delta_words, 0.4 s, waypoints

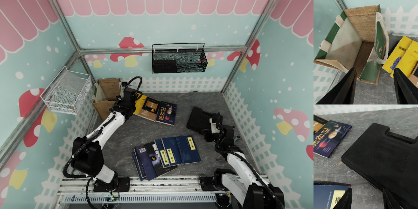R 326 779 424, -21 57 79, 98 13 17, 45. L -218 621 579, -42 40 82, 91 20 37, 54. Camera 890, 0 77 64, 100 0 0

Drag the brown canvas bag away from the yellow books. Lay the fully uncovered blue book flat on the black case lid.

R left 40 down 52 near 76 tipnear 30 ccw 7 tipleft 15 close 1 L left 16 down 8 away 81 tipnear 15 cw 2 tipright 3
